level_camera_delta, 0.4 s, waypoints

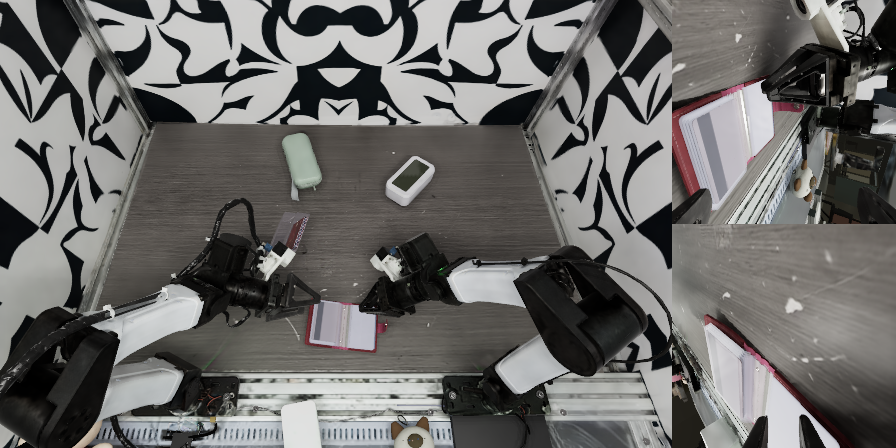R 76 816 271, -73 68 -10, 68 73 7, 18. L -55 744 254, 91 42 -6, 41 -91 -7, 87. Camera 839, 1 86 51, 100 -1 0

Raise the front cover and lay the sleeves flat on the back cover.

R508511494496501494499 L487528493497503492501
